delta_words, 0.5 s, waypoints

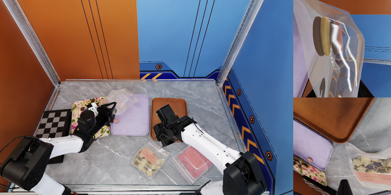R 50 758 388, -34 90 28, 36 39 -85, 0. L -172 710 531, 50 14 85, 8 -99 12, 46. Camera 881, 0 77 64, 100 1 0

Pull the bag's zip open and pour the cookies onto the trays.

R left 14 up 26 away 21 tipaway 3 ccw 4 tipleft 2 open 79 L right 7 up 4 near 1 tipaway 11 cw 2 tipleft 19 close 11
